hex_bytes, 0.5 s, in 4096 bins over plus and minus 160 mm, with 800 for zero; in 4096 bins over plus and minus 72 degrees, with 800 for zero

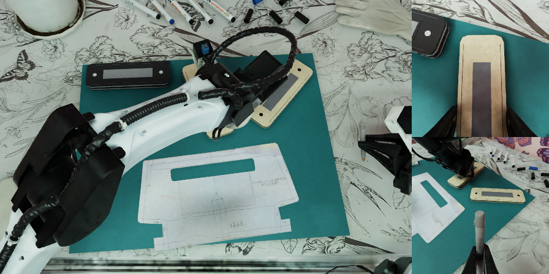R 279 604 244, -71 47 52, 59 -1 81, 8. L 10 682 369, -19 82 54, 94 0 34, 55. Camera 712, 0 92 39, 100 0 0

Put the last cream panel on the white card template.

800800800800800800FFF90F88367B75A83C811849
